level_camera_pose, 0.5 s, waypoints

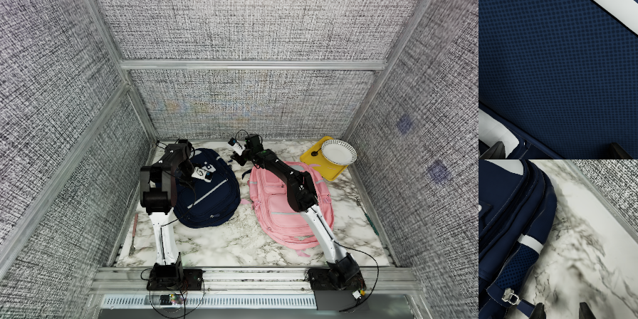R -30 823 709, -68 56 48, 50 -13 86, 26. L -217 842 550, 19 98 3, -23 7 -97, 76. Camera 886, 0 77 64, 100 0 0
R493706427432556548550487586026 L446711388519598503477507403076

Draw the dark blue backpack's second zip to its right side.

R494701403434567532542498591026 L448717384523597495475501403076
